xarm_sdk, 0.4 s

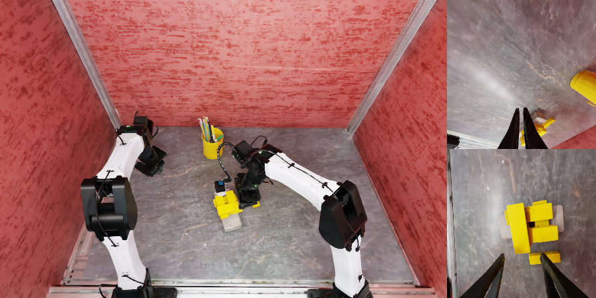R 298 2 113, -9 28 -96, 99 16 -5, 51. L 404 306 129, 13 -11 -99, 82 -55 17, 4. Camera -103 68 888, 63 -1 -78, 1 -100 1
right.set_servo_cartesian([297.9, 2.1, 113.5, -177.3, -16.7, 98.3])
right.set_gripper_position(485)
left.set_servo_cartesian([403.9, 305.9, 129.0, 170.2, 0.9, 56.0])
left.set_gripper_position(41)

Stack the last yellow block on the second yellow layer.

right.set_servo_cartesian([317.6, -17.3, 122.8, -176.1, -11.8, 75.3])
right.set_gripper_position(489)
left.set_servo_cartesian([404.0, 305.8, 129.1, 170.2, 0.9, 55.9])
left.set_gripper_position(33)
